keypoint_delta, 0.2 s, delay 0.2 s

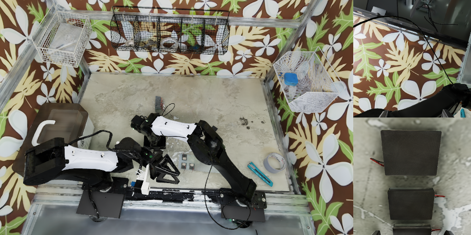R -87 910 377, 2 100 -1, 100 -2 3, 52. L 9 653 169, 83 -17 -54, -1 95 -31, 43. Camera 926, 1 85 52, 100 -2 0

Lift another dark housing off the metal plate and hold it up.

R562383474467490492458504560 L500500500500496501500504499
